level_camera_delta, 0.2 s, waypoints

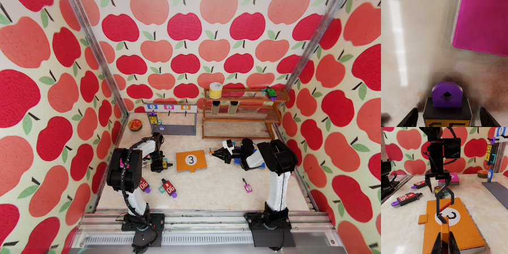R 133 780 453, -100 3 1, 1 4 100, 7. L -191 873 421, 1 100 0, -14 0 99, 70. Camera 889, 0 77 64, 100 0 0

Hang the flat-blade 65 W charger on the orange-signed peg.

R500500500500500500493 L501500499500501500496
